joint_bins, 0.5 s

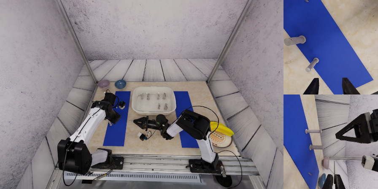R joints 54 121 45 75 -27 -89, 235 138 122, 18 98 -2, 2 2 100, 2. L joints -7 70 57 -62 -1 28, 245 276 140, 27 -2 -96, -56 -82 -14, 32. Camera -157 50 862, 65 6 -76, 4 -100 -4

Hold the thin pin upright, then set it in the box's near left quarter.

128 128 128 128 128 128 0 139 119 106 154 114 69 96
